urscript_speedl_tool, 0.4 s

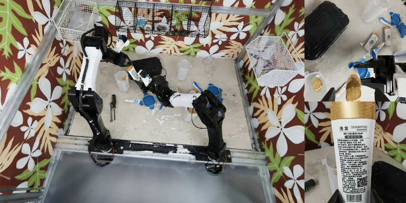R -72 772 558, -77 16 62, 61 -11 79, 38. L -123 658 583, 62 74 26, 71 -37 -60, 48. Camera 944, 1 88 47, 100 -2 0

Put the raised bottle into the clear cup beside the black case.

speedl(in_tool([0.003, -0.001, 0.001, 0.00, -0.01, 0.00]), a=5) # right
rq_move(164) # right
speedl(in_tool([-0.003, -0.007, 0.017, 0.03, 0.03, 0.01]), a=5) # left
rq_move(122) # left
